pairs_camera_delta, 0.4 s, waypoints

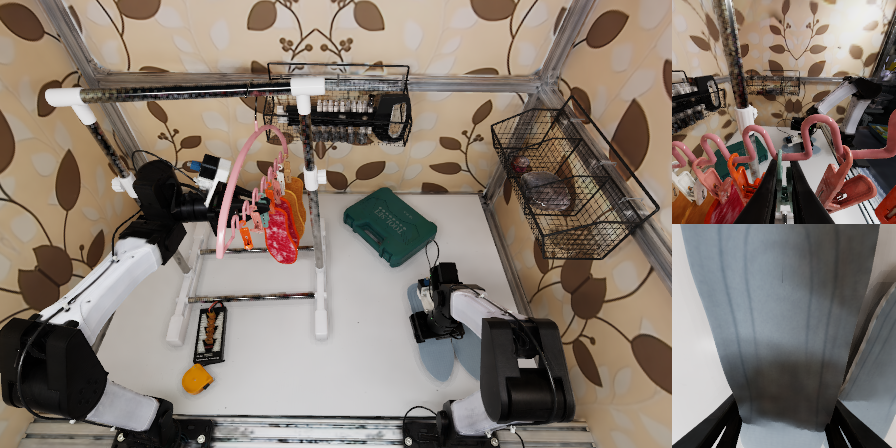R 241 277 901, -2 53 85, 99 -14 11, 71. L -141 -36 675, 100 -4 3, 5 76 -65, 14. Camera 887, 0 -64 -77

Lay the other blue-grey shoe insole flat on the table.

R: position x=+0 y=-7 z=-5 rotation rx=+0.1 ry=+0.1 rz=+0.1 grip=+17 | L: position x=+0 y=+8 z=-6 rotation rx=+0.2 ry=+0.4 rz=+0.3 grip=+36
